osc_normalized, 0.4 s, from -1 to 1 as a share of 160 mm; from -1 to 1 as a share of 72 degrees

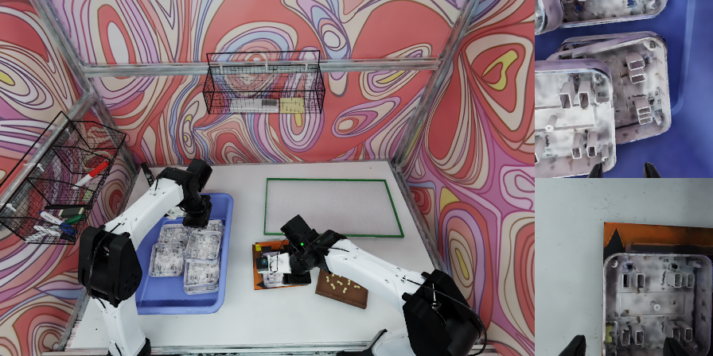R 224 -78 92, 12 39 -91, 99 6 16, 48. L 379 172 128, 12 -5 -99, 99 -9 13, 26. Camera -100 -44 873, 66 1 -75, -1 -100 -3

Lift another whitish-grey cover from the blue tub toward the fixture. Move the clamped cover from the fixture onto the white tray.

[-0.038, 0.042, -0.251, -0.028, 0.092, 0.011, 0.09, -0.013, 0.002, -0.248, 0.033, 0.074, -0.004, 0.43]
